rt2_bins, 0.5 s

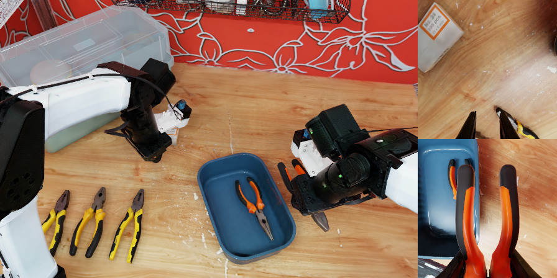R 240 -155 133, 25 16 -95, 43 -90 -4, 46. L 336 181 87, 12 -4 -99, -66 -75 -5, 28. Camera -109 1 724, 62 7 -78, 13 -99 1

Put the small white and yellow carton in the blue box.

0 125 181 115 126 137 133 249 182 125 123 125 129 55 180
